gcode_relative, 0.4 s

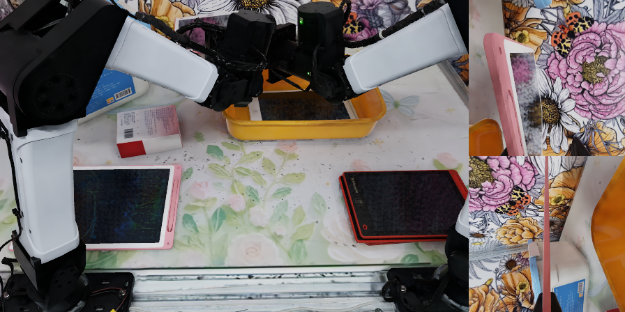R 451 -5 171, 79 58 -20, -19 -7 -98, 5. L 440 79 185, 94 32 -15, 18 -6 98, 43. Camera -196 42 547, 67 0 -75, -1 -100 -1

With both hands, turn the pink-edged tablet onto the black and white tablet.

T1 G91 G1 X0.2 Y-0.7 Z0.1 A0.4 B-0.4 C0.4 S0.0
T2 G91 G1 X-0.3 Y-0.7 Z-0.4 A-0.2 B0.1 C0.1 S60.1
